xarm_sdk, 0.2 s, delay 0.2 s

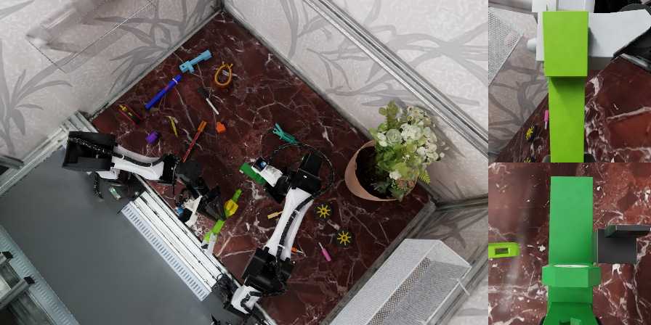R 342 -89 127, -21 52 -83, 97 18 -14, 24. L 155 -69 150, -14 -98 -17, -62 22 -75, 18. Camera 179 -152 1166, 15 15 -98, 71 -70 0
right.set_servo_cartesian([342.0, -88.9, 126.7, -170.6, -32.8, 95.2])
right.set_gripper_position(216)
left.set_servo_cartesian([155.5, -69.5, 150.1, -102.6, -39.7, -179.9])
left.set_gripper_position(163)

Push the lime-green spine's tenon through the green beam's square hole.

right.set_gripper_position(0)
left.set_servo_cartesian([160.4, -76.5, 156.8, -93.8, -21.5, -183.1])
left.set_gripper_position(0)
